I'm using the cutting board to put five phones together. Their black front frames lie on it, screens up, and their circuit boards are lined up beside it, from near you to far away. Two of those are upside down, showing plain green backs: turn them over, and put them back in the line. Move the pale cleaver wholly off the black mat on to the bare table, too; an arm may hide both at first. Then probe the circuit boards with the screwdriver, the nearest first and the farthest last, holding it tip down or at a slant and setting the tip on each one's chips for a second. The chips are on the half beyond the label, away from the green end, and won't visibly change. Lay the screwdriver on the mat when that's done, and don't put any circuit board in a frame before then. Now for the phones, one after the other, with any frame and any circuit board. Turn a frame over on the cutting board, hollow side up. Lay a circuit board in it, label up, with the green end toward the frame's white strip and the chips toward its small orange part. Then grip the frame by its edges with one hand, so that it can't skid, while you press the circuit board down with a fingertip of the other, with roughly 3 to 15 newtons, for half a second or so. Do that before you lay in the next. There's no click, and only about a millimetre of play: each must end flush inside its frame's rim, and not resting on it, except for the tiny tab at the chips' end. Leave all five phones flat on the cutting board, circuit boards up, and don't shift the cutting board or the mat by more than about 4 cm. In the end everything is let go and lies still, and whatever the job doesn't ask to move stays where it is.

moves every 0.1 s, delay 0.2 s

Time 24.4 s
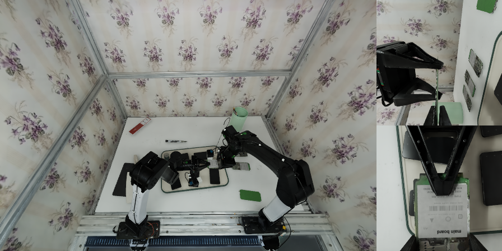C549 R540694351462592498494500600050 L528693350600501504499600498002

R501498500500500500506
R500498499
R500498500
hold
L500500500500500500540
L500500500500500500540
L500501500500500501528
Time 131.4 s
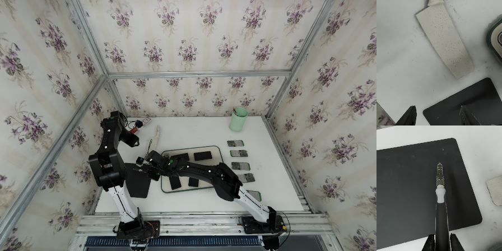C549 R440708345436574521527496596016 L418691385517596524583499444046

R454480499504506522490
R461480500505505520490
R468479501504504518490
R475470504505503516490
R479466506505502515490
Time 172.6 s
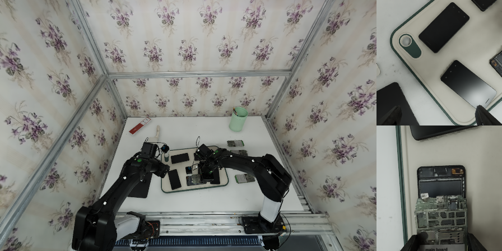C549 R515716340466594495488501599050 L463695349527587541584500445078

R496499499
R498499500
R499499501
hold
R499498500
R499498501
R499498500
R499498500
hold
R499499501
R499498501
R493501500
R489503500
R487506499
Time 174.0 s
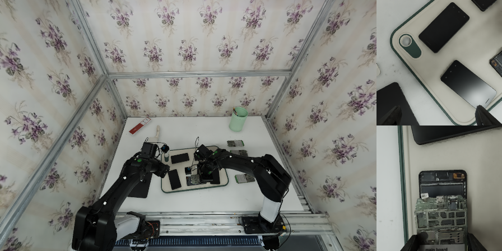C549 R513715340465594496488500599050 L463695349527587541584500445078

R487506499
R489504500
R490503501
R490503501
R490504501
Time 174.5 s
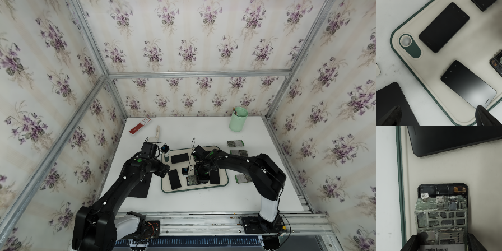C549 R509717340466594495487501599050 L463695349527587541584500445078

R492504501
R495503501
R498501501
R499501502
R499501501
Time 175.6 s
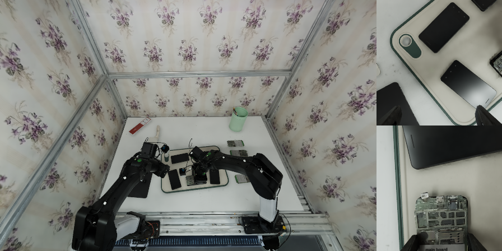C549 R506718340465593495488500599050 L463695349527587541584500445078

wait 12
R502500499
R502500499500501500500
R502500499
R502500499
R502500499
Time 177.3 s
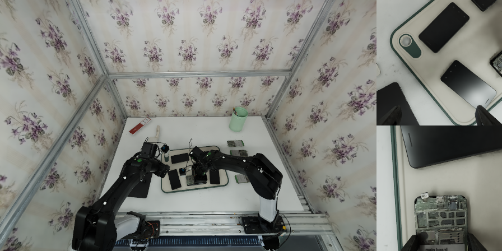C549 R506718340465594496488500599050 L463695349527587541584500445078

hold
hold
R501498500
R500497501
R499497501
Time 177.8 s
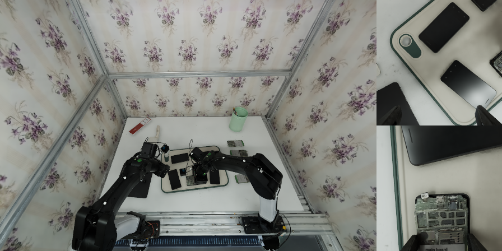C549 R507719339466594495489501599050 L463695349527587541584500445078

R499496501
R499496501
R499496501
R499496501
R499497501
R499497501
R499497501
R500498500
R500498500
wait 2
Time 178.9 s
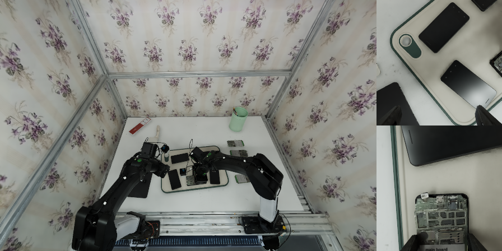C549 R507719339465594496489500599050 L463695349527587541584500445078

hold
hold
R500501500500500499518
R500501500500500499518
R500501500500500499512
hold
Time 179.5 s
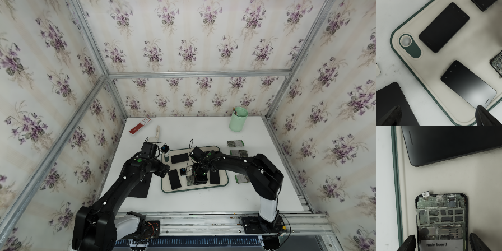C549 R507718340465594496489500599061 L463695349527587541584500445078

hold
hold
hold
hold
hold
hold
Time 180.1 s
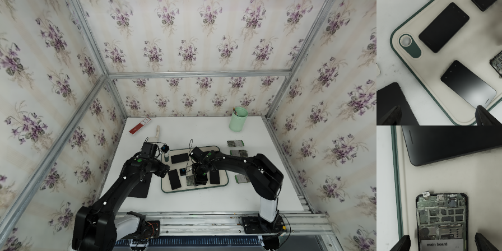C549 R507718340466594496489500599067 L463695349527587541584500445078

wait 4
R503495500499500503509 L507503499498501498495
R505489501499500506509 L515506497496501497495
R509489501498500511505 L528511494493502494492
R513490500497499515500 L537514493491502492492
R514492502498499518500 L541515493490502490492
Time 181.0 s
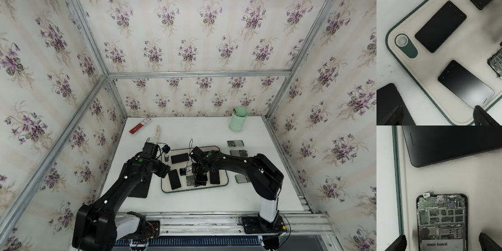C549 R507718339465593496489500599076 L466697348528588539583498444073

R511493503499498520500 L543515493490501489492
R508492502499497522500 L544514494490500488492
R507490503500496523500 L545513494490500488492
R503489503501496520500 L534509496493500490492
R502489502502496520500 L534508496493500490492
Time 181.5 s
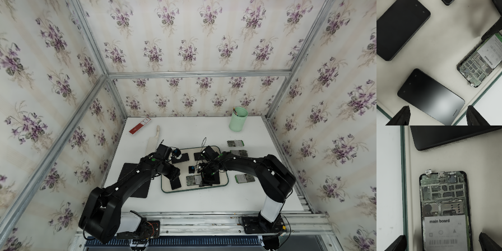C549 R514718339450586493492504600076 L481704344538589524579483441058

R502489501502496520500 L537508497492500490492
R506490501501497521500 L542512495490501489492
R505489502502497518500 L535509496492501491492
R502488501502496516500 L532504498494500491492
R500488500503496513500 L529501500495500491492
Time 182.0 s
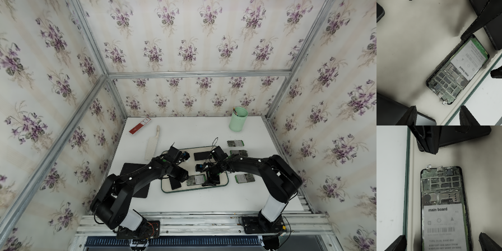C549 R518718340434574491492505600076 L496712340547588511575468442042

R501489499503497512500 L528501500495500492492
R502491499502497509500 L520501500496500494492
R501492499502498507500 L513499501498499495492
R500492500503498506500 L509497502499499496492
R500493499502498505500 L506497502499500497492
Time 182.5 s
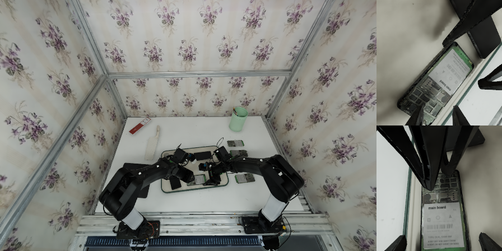C549 R518717341428569490490504599076 L504713339552585506572460443027

R501494499502498505500 L505499501499500498492
R501499499502498504500 L504499500499500499492
R501505499 L504499501499500499492
R500509499 L503499501499500499494
R500510500 L502499501499500499495
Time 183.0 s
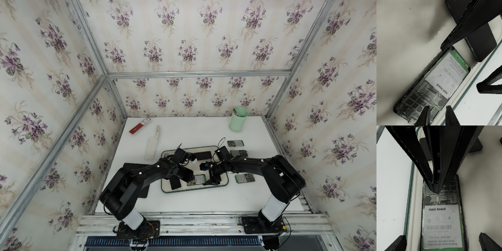C549 R518715341425566491488501599076 L505713339554584507572458444012

R501512500 L500500500500500500495
R501515499 L500500500500500500495
R502518498497500499500
R502517498497501498500
R502514498497501498500
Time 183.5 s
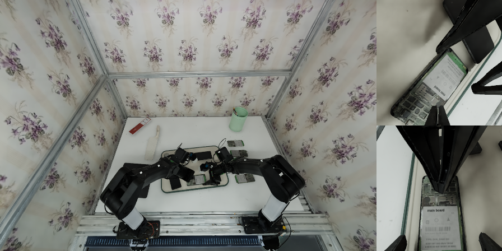C549 R518717341424565492488498599076 L505713340555584506571458444000

R502511499 L499500500500500500506
R502510499497501498500
R502511498497501498500
R502511498497501498500
R502509498497501498500
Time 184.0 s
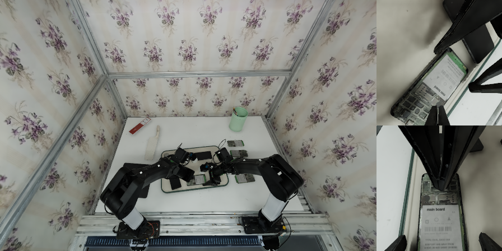C549 R518718341424564492488498599076 L505713340555584506571458444000

R502506499498500498495
R501502500499500499495
R501501500500500499492
R500500500500500499492
R500500501500500500492
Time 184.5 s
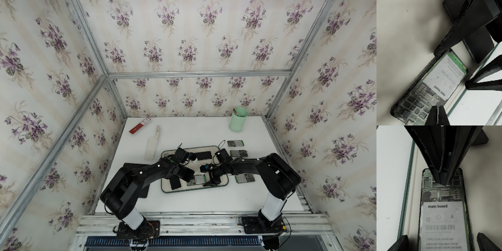C549 R518720340425565490488501599071 L505713340555584506571458444000

R500500501500500500492
R500500501500500500492
R500500500500500500492
R500500500500500500492
R500500500500500500495
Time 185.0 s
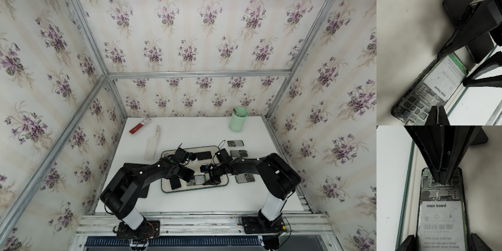C549 R518720340425565490488501599057 L506713339555584506571457444000

R500500500500500500495
R500500500500500500506
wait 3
L501505500
L502510500
L503514500
L502518499
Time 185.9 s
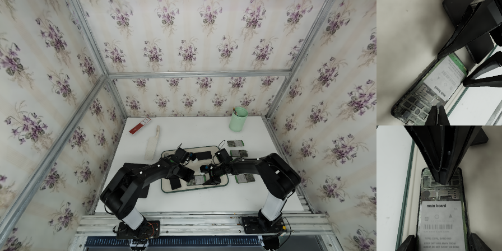C549 R518720340425565490488501599057 L506713340555583506571457444000

L501519497
L502517497
L502513498
L501513498
L499514497
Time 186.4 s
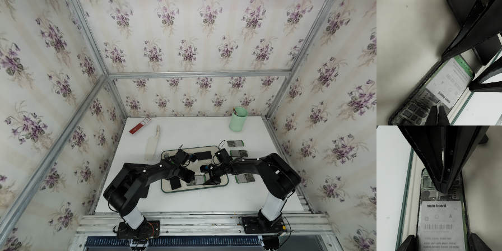C549 R518720340425565490488501599057 L506717340555583506571457444000

L498514496
L498512496
L499509497
L499507498
L499507497
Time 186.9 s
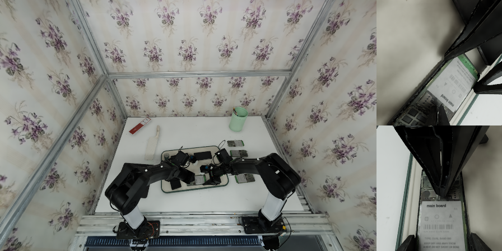C549 R518720340425565490488501599057 L506719340555583506571457444000

L498508497
L498508497
L498507497
L498506497
L498506497
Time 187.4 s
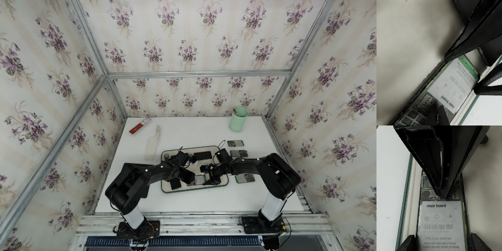C549 R518720340425565490488501599057 L507719340556583507570457443000

L497506497
L497506497
L496505497
L496505497
L496505497
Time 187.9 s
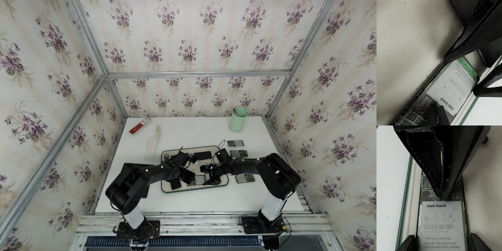C549 R518720340425565490488501599057 L507720340556582507570457443000

L496505497
L496505497
L496505497
L496491497
L496478497
L494470497
L492462498
R500500500500500500520 L493457503503500498500
R500500500500500500520 L494454507505500496500
R500496500500500500512 L498461510506501496500
R500492501 L500468511506501495500
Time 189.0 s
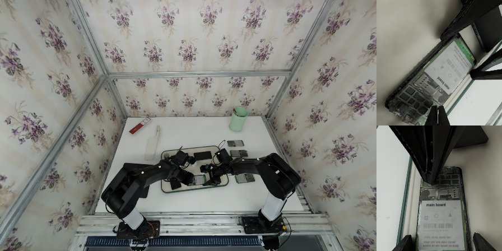C549 R518720340425565490488501599070 L503716335551586501573457447000

R499477501 L505471515507503496540
R499462502 L509470520508505496540
R499457503 L511468523509506496540
R506457503503503502500 L516469532511511499539
R515465501501506501500 L517471538512516502531
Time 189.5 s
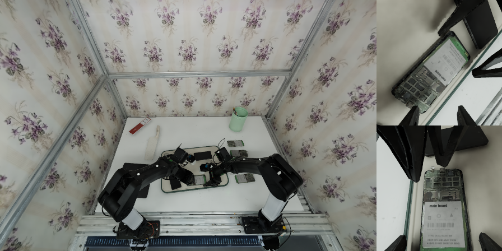C549 R518716340425566489488503599076 L503711336550586501572459445044

R528471501500511502500 L519473543513519504512
R535473502500515503500 L517476541513520504500
R536479500499515503500 L512479532511518504500
R536479500499515503500 L511483529511518504500
R536478501499515504500 L511484530511518505500
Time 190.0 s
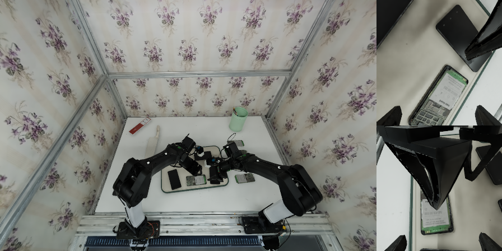C549 R528702343423563502502499600076 L511707350545589500562469428078

R537478500499516504500 L513484531511518504500
R536477499500516505500 L514484533511518504500
R536478498499515505500 L513485532511518504500
R535479498499515505500 L513485531510518504500
R535479498498515505500 L513485530510518505500
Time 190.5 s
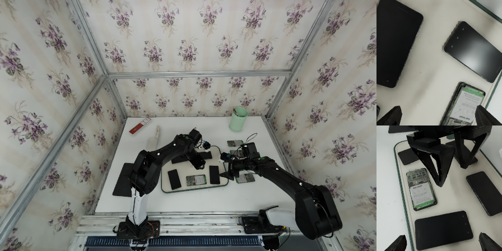C549 R544694346423560522525497597076 L516708361537593499548479415078

R535479496498514506500 L513485529510519505500
R533480496498513506500 L513485527510518505500
R528481496499511505500 L512487525509518505500
R520481496501508504500 L510489523508517504500
R515481498503506504500 L509490521507515504500
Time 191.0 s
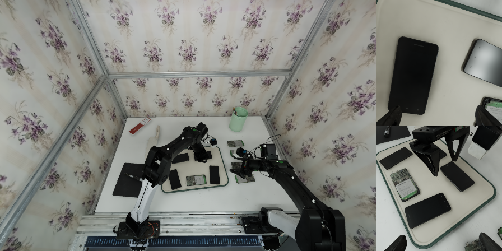C549 R559688348427558537546501589076 L521709372531595500533490406078

R510482499504503503500 L505489515506512503500
R505485499504501502500 L503491510505510502500
R501486499505499502500 L502491506504507501500
R499488499505499501500 L503491507504506499500
R499488500505499501500 L504492508504505498500
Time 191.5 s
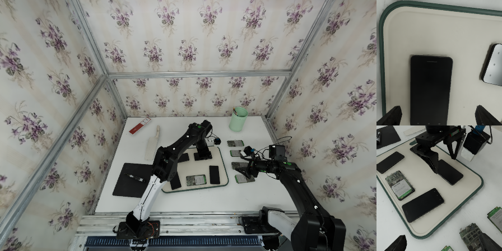C549 R565685347430557542554504584076 L524712378524597500519496402078

R499488500505499501500 L505492509504504498500
R499489500505499501500 L505491510505504497500
R499488501505499501500 L506490510505504497500
R499490501505499501500 L505487509505503497500
R499493501503499500500 L506486509505502496500
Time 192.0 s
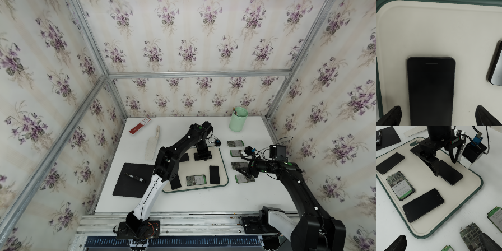C549 R565684347429556543554503584076 L524715378522598500516496401078

R500497500 L506485508505502496500
L506483508505502496500
L506483508505502496500
L506483508505502496500
L506484507504502496500
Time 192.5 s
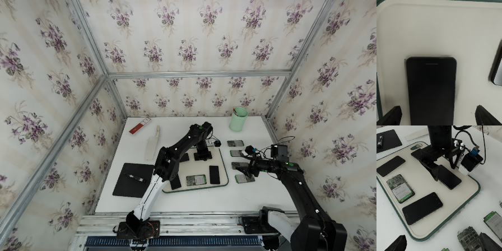C549 R565682347429554545553501585076 L524716379521598500515497401078

L504487505503501497500
L503491503502500497500
L501496500
L500496500
L500497499
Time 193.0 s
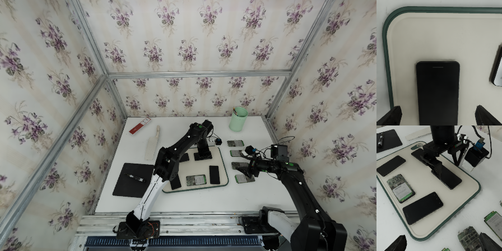C549 R565682347429554544553501585076 L525713381524597503514500401078

L499496499
L500495499
L500494499
L501493500
L500494500
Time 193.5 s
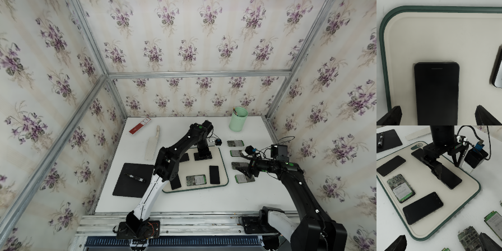C549 R565682347429554544553501585076 L525713380524597502513499401078

L500497500
hold
L500502500
L500502500
L500502500
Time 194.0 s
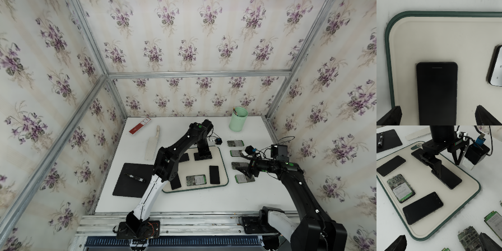C549 R565682347429554544553501585076 L526711380525597504513500401078

L500502500
L500502500
L500502500
L500502500
L499502500
L500502501
L500508501
L501513501
L501519501
L501522500
L502519501
L502516503
L502511503
L501511502
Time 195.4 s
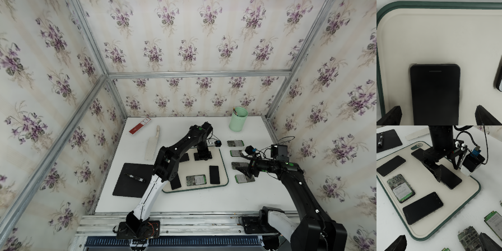C549 R565682347429554544553501585076 L525717380525597503513500401078

L500513501
L500514501
L500513500
L500511500
L499511500
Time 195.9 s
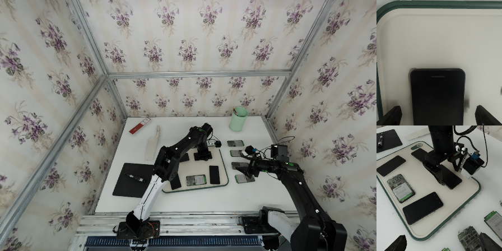C549 R565682347429554544553501585076 L526720381526597504513500401078

L499509500
L499509499
L499508499
L499508499
L499507499
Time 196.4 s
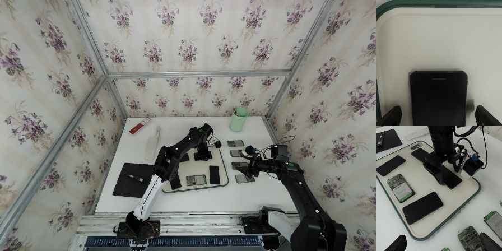C549 R565682347429554544553501585076 L526720381526596504513501401078

L499507498
L499506499499500501495
L499506499499500501495
L499504500499500501492
L499504499499500501492
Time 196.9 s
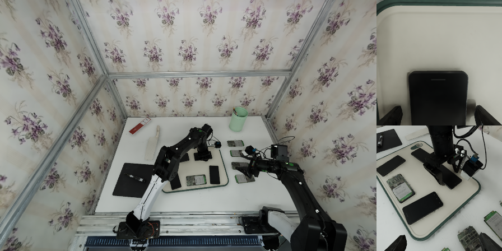C549 R565682347429554544553501585076 L526721381526597504514501401076

L500503500499500501492
L500502500500500501492
L499502500500500501492
L499502500500500501492
L499502500500500501492
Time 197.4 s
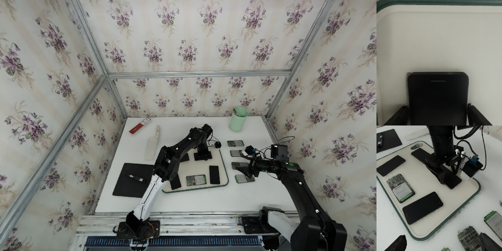C549 R565682347429554544553501585076 L526722381526597504514500401060

L499502500500500501492
L499502500500500501495
L499502500500500501495
L499502500500500501506
L499502500
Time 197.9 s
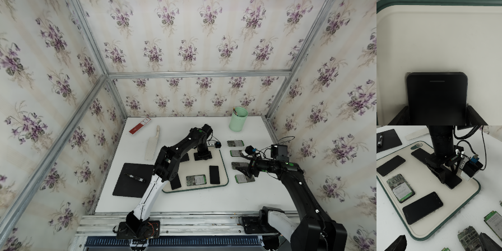C549 R565682347429554544553501585076 L526722381526597504514500401057

L499502500
L499502499
L499502500
L499502500
L499502499
L499501499
L499501499
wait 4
R496499500498499502500 L499494499
R492498499497498504500 L499487499
R484496497493497508500 L499471499
R477494495490496511500 L500457500
R474491494489494513500 L501448501
R469488494487493516500 L502445500502500495500
R464486493485493519500 L500449495502500493500
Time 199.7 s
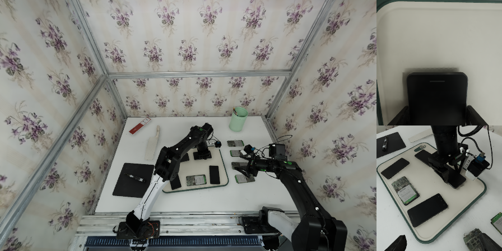C549 R561682347425553539551510585076 L526716381523597504514500401057

R459485491483492521500 L497459488497498490500
R458483491482492522500 L498456486495496486500
R459482491481492523500 L502445484495493477500
R459482491480492523500 L503437487497490471500
R459483491480492523500 L503434489498489466500
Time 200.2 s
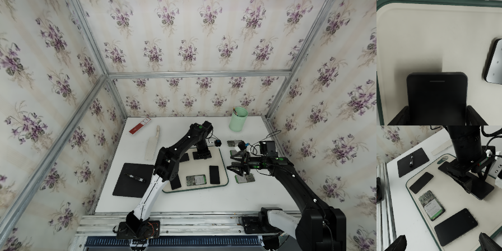C549 R549678345414544525541533585076 L524713377523597497515493401057

R459486489479491523500 L508433494500489464500
R460486490479491522500 L512435495500489462500
R461484491480491522500 L513438494500490463500
R463481492482492522500 L513438492500490463500
R464479492483492521500 L512435492500490462500
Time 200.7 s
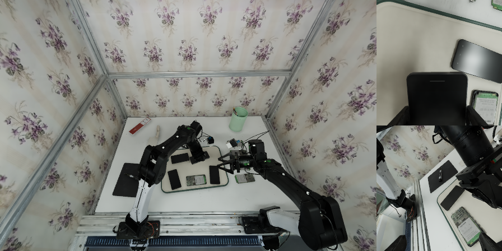C549 R533674342403522507520564575076 L519704367550586491528474408057

R473478493488493518500 L511433493501490462500
R480478494493495514500 L509431493501490462500
R490481494498497510500 L509431494501491462500
R495487493501498506500 L507431493501491462500
R497495494501498504500 L506431492502492463500
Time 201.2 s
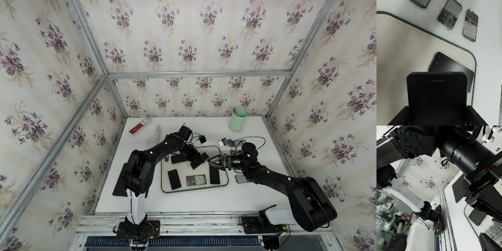C549 R523669342400504499503578562076 L518697360574567495534456417057

R497501494 L505430491503492463500
R498504494 L504428491503492463500
R498505493 L503427491504492463500
R498504494 L501426492505493463500
R499502497 L499424491506493463500
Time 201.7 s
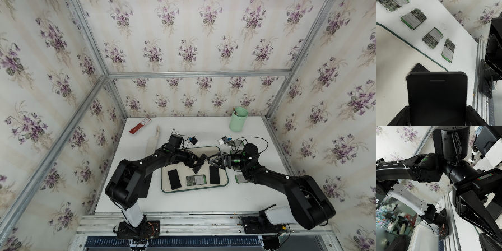C549 R522667341400501499500578563076 L517691354590544503532438428057

L498424490507493464500
L497425490508494467500
L497428491510495471500
L497431493512496475500
L496437492512496478500
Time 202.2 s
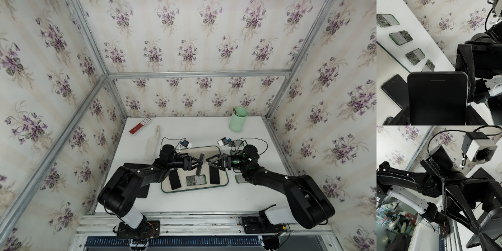C549 R522668340400500497499577563076 L515682350598514515520421442057

L497442490512497480500
L496446489511497482500
L496449490512497484500
L495451490512497484500
L495452490512497484500
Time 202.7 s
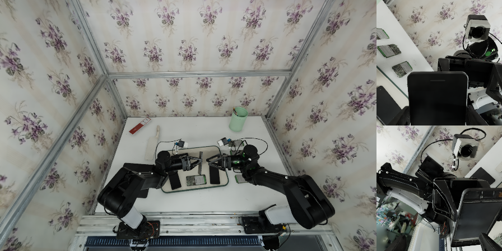C549 R522668340400500497499577563076 L515676348598501521513418445057

L496455491512499487500
L497458492512500489500
L497461494513500491500
L497464493513500493500
L497466493512501493500
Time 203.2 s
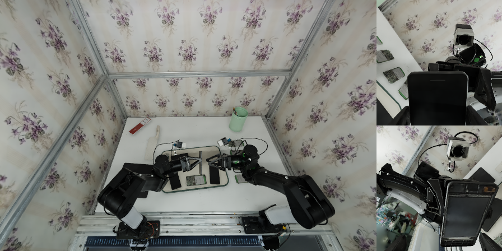C549 R522668340400500497499577563076 L514672347597493525508416446057

L497467493512501494500
L498470493511501494500
L499479495508501496500
L500489498505501498500
L501496500
